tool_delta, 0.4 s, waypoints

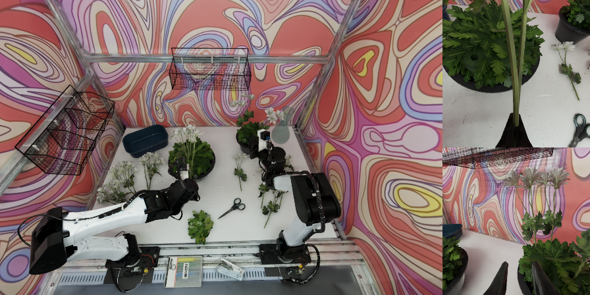R 150 643 594, -44 -5 90, 90 3 44, 23. L -121 696 385, 17 58 80, 98 -15 -10, 3. Camera 857, 1 77 64, 100 -1 0

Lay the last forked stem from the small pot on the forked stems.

R469549504472500503501 L432408453562492463498
